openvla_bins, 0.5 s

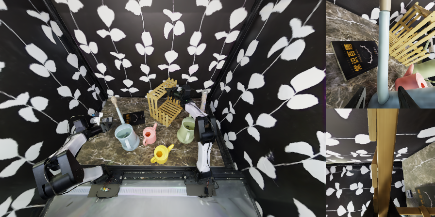R 25 -155 802, -79 -44 42, 1 68 73, 13. L -380 114 731, 64 -30 71, 70 -15 -69, 48. Camera 799, 1 -64 -77

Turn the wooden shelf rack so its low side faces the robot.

136 104 102 146 143 161 0 128 128 128 128 128 128 132
